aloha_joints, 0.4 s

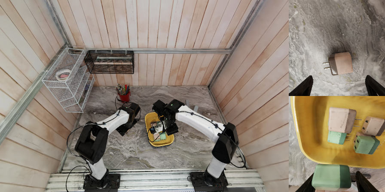R joints 44 104 93 -79 8 -65, 251 -87 149, 6 -10 -99, 94 33 3, 64. L joints -28 102 69 -55 -13 -75, 301 187 61, 14 19 -97, 74 -67 -3, 88. Camera -83 71 880, 63 -2 -77, -2 -100 0
[-0.491, 1.772, 1.202, -0.966, -0.233, -1.316, 0.94, 0.775, 1.820, 1.622, -1.387, 0.135, -1.127, 0.69]

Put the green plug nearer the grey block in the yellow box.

[-0.488, 1.804, 1.194, -0.945, -0.271, -1.514, 0.94, 0.789, 1.813, 1.554, -1.294, 0.115, -1.101, 0.26]
